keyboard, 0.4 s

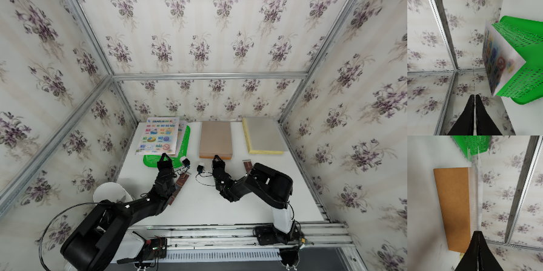R 73 700 434, -7 13 99, -1 -99 13, 2. L -200 608 386, -29 6 96, 0 100 -6, 1. Camera 786, 0 76 65, 100 0 0

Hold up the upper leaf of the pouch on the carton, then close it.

R> d1 r70 w16 k10 j1 x2 L> x1
